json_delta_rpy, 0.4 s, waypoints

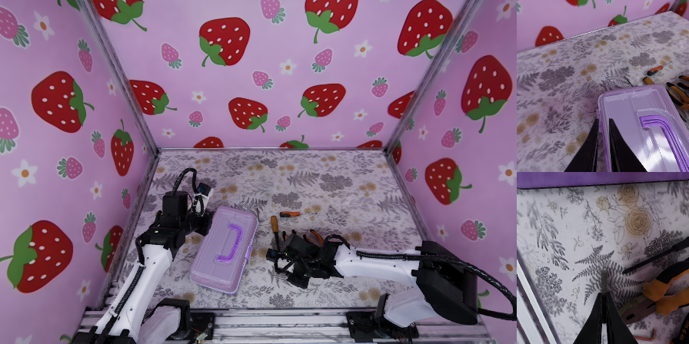R 146 -34 29, 13 34 -93, 94 -34 1, 6. L 298 230 168, 67 -33 -66, -44 -90 1, 13. Camera -117 65 880, 64 0 -77, -1 -100 -1

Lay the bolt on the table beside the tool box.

{"right": {"position": {"x": 3.4, "y": 19.9, "z": 21.1}, "rotation": {"roll": 6.4, "pitch": -1.5, "yaw": -0.4}, "grip": 0.00}, "left": {"position": {"x": 5.8, "y": -3.8, "z": 16.9}, "rotation": {"roll": -1.8, "pitch": -4.6, "yaw": -2.3}}}
